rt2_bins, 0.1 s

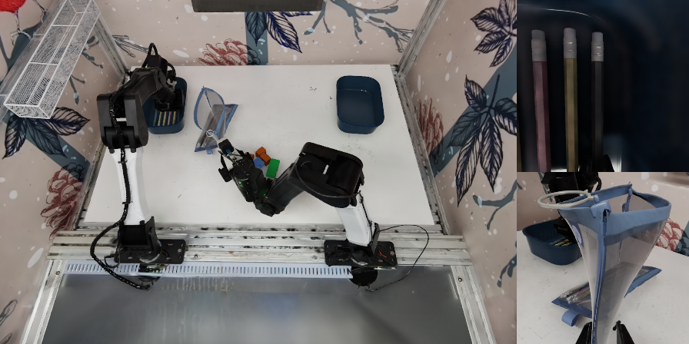R 292 91 121, 86 49 -12, 51 -85 14, 15. L 544 302 19, 31 -11 -94, 6 -99 14, 7. Camera -198 -36 882, 47 3 -88, 1 -100 -2

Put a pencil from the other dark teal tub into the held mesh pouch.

0 128 128 128 129 128 129 255 121 128 139 127 135 128 255
